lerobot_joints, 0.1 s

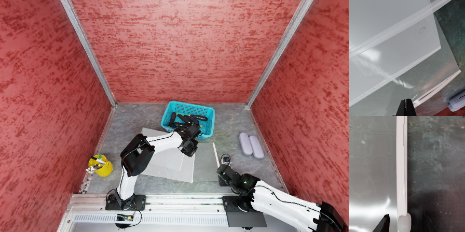R joints 49 41 11 -39 18 42, 140 -231 19, 47 4 -88, 6 -100 -1, 35. L joints -50 115 82 -35 11 -103, 272 -68 65, 10 -40 -91, 76 -56 33, 0. Camera -116 49 880, 64 1 -77, 1 -100 0
{"right_j1.pos": 49.0, "right_j2.pos": 40.5, "right_j3.pos": 10.9, "right_j4.pos": -39.1, "right_j5.pos": 18.2, "right_j6.pos": 41.8, "right_grip.pos": 38, "left_j1.pos": -49.7, "left_j2.pos": 114.9, "left_j3.pos": 82.0, "left_j4.pos": -34.5, "left_j5.pos": 10.7, "left_j6.pos": -102.9, "left_grip.pos": 0}

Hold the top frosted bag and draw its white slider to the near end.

{"right_j1.pos": 45.1, "right_j2.pos": 40.6, "right_j3.pos": 15.0, "right_j4.pos": -41.7, "right_j5.pos": 16.7, "right_j6.pos": 37.8, "right_grip.pos": 40, "left_j1.pos": -45.1, "left_j2.pos": 109.2, "left_j3.pos": 80.6, "left_j4.pos": -36.9, "left_j5.pos": 13.2, "left_j6.pos": -97.1, "left_grip.pos": 0}
